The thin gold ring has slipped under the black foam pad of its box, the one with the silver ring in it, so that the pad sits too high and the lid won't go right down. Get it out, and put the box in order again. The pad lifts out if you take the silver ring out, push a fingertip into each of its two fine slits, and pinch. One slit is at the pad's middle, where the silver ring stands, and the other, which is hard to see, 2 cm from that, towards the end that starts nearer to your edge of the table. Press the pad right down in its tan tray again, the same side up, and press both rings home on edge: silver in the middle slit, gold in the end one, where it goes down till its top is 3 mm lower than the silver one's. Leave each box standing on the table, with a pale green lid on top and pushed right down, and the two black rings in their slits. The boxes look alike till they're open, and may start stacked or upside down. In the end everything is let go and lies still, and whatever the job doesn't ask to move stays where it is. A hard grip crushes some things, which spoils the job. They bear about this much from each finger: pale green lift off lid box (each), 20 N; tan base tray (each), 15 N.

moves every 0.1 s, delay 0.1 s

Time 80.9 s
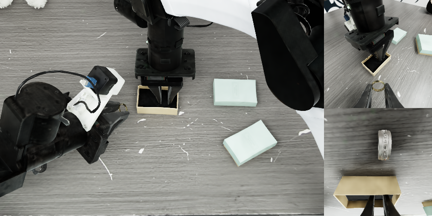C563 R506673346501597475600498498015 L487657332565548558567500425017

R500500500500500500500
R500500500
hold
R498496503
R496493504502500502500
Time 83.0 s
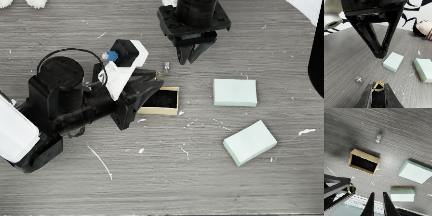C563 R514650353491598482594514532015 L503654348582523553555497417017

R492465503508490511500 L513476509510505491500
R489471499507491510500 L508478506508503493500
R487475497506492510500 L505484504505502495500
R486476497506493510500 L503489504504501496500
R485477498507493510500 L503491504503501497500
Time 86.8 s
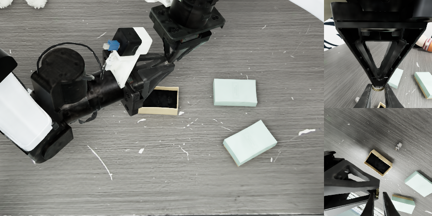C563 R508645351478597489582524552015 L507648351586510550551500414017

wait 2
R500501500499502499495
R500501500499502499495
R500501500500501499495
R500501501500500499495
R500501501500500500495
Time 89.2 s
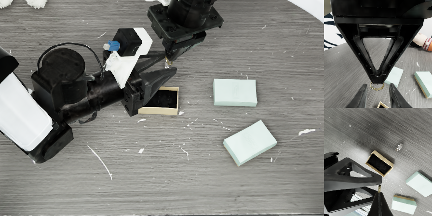C563 R507645351477597490583525551002 L507648351586510550551499414031

R513496506 L479507487
R517504507499507496500 L471509480497497505500
R517510506498513493500 L470505477494495509500
R510518499498518490500 L474500475493493511500
R504525494497521489500 L474504476491491514500
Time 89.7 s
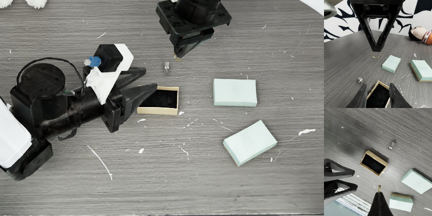C563 R511646353480598490587522545002 L498650344583516553554499416031

R499529492497524488500 L473522474486490518500
R493529491497524488500 L471536472482489522500
R491527491498525489500 L469541472481488523500
R493525493499524489500 L469543473481488523500
R496519495500520491500 L472541479483490520500
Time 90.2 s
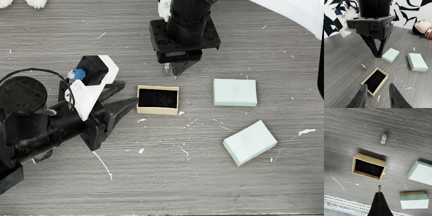C563 R510655350490599489597512523002 L491647335576528558561500420031

R497518496500519492500 L477536487486492516500
R498518497500518492500 L483530493489494511500
R498518496499517492500 L490520496493496507500
R499514497499512493500 L494511497495497504500
R500510498500508496500 L496507497497498502500
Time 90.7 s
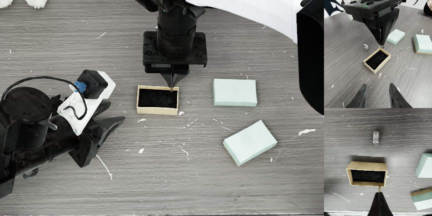C563 R508662348497599488600503501002 L485655330566546559566502425031

R500507500502505498500 L497505498497498501500
R500507501502503499500 L498502499
R501509500
R501507499
R502509499
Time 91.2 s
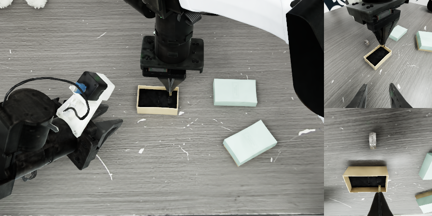C563 R508665348499599488600500495002 L483657330564549559567501426031

R502510499
R503510498
R502507498
R502505498
R502504499
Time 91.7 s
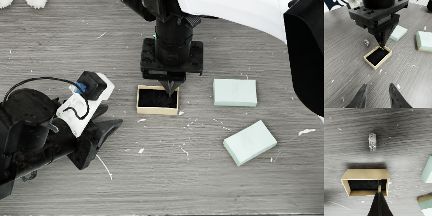C563 R508667348498599488600501495002 L483657330564549559568500426031

R502504498
R502504498
R502504498
R502503498
R501502499
hold
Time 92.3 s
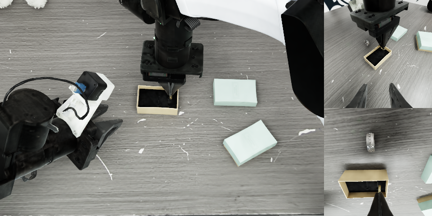C563 R508668348500599488600499494002 L483657330564549559568500426031

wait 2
R500502500
R499504499
R499505499
R499506499
R499506499
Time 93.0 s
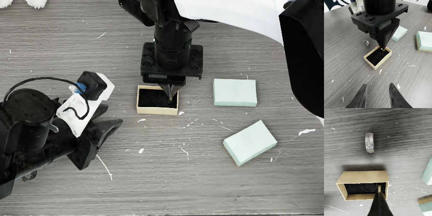C563 R508669347500599488600499494002 L483657330564549559568500426031

R499506500
R499504500
R499503500
R498502500
R499502500
R499502500
R499502500
R499502500
R499502500
R499502500
R499499500
R500495499
R501492499
R501488499
R500486500
R498484500
R498486500
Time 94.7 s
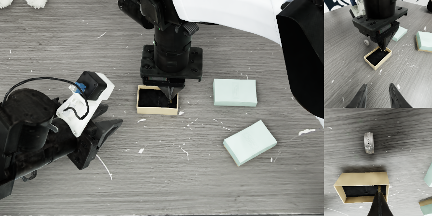C563 R508670347501599488600499494002 L483657330564549559568500426031

R499490500
R500494500
R501497500
R501497500
R501497500
R501496500
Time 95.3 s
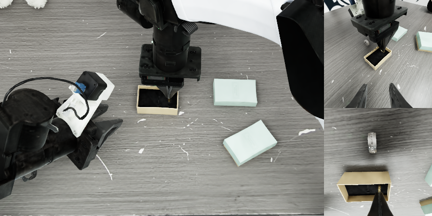C563 R508670347500599489600499494002 L483657330564549559568500426031

R501496500
R502496500
R502496500
R501496500
R501496500
R500497500
R499497501
R498497501
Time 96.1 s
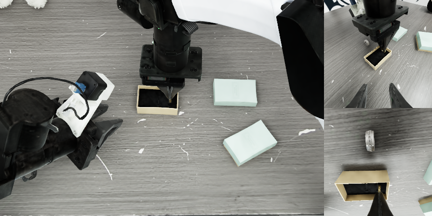C563 R508670347501599488600498494002 L483657330564549559568500426031

R498498501
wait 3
R500502500
R500503500
R500505500
R500507500
R500507500
R500507500
